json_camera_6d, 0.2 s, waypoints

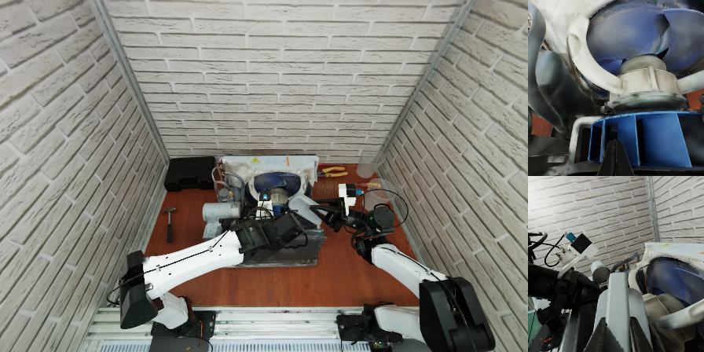R 159 94 676, -95 -32 7, 24 -54 81, 16. L -1 135 702, -3 -23 97, 100 0 4, 0. Camera 861, 2 -66 -75
{"right": {"position": [0.159, 0.094, 0.676], "rotation": [0.219, -0.778, -0.590, 0.238, -0.543, 0.805], "gripper": 0.016}, "left": {"position": [-0.001, 0.135, 0.702], "rotation": [0.010, -0.973, -0.231, 0.999, 0.001, 0.036], "gripper": 0.000}}

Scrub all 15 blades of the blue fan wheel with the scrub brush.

{"right": {"position": [0.158, 0.091, 0.670], "rotation": [0.216, -0.766, -0.606, 0.222, -0.566, 0.794], "gripper": 0.000}, "left": {"position": [-0.006, 0.118, 0.699], "rotation": [-0.016, -0.948, -0.317, 0.996, -0.043, 0.078], "gripper": 0.000}}
